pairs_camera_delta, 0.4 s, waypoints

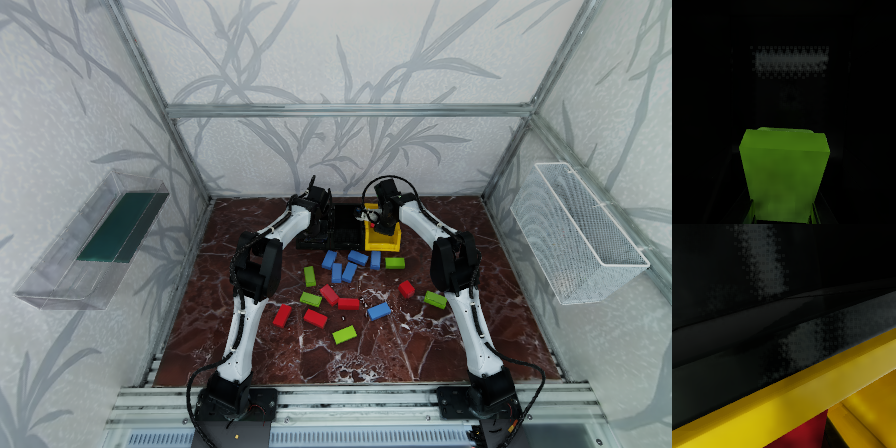R 167 6 1086, -9 26 96, 26 -93 28, 31. L -81 48 1046, -1 36 93, 100 3 0, 31. Camera 884, 0 -64 -77

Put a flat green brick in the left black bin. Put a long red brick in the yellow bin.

R: position x=+2 y=-9 z=+5 rotation rx=+2.0 ry=-0.1 rz=+0.7 grip=-31 | L: position x=+4 y=-12 z=+7 rotation rx=+2.9 ry=+1.5 rz=-0.4 grip=-31
